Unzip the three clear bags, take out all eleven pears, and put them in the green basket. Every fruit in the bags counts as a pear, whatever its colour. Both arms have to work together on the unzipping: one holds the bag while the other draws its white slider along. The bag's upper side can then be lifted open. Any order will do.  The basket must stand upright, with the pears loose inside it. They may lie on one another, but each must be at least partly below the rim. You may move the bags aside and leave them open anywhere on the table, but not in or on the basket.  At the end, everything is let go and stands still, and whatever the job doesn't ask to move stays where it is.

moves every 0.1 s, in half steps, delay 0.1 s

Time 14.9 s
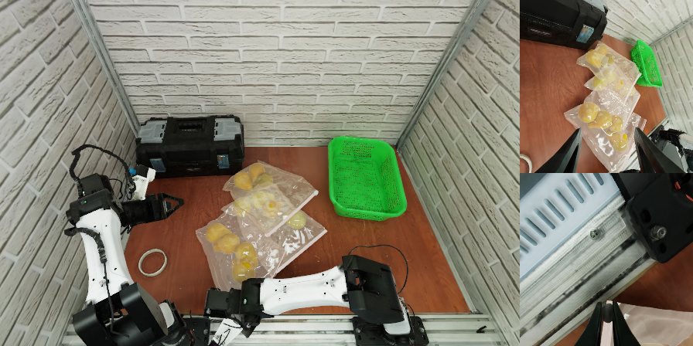C551 R486712289481598496422487561011 L440656354560552561575436481059

R460352504505506530490 L519502492497504492500
R464342506505508532490 L539502484493508487500
R465364508505506532490 L535502484493508487500
R467366509505506532490 L542502478490508483500
R482370520505510532490 L557502466485510475500
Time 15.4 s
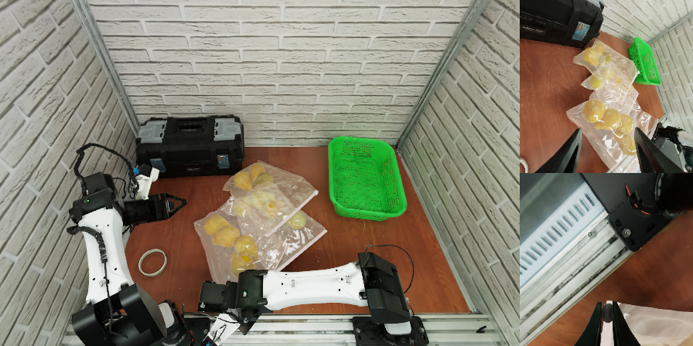C551 R485698288480598496423486563011 L443656354562552559574435479059

R489362533506516536490 L578504458481516470500
R485372532506514538490 L568504461483512472500
R493380545506518542490 L570502459481512470500
R500394554507522544490 L574500456479512468500
R513406565507526544490 L587502451476518464500
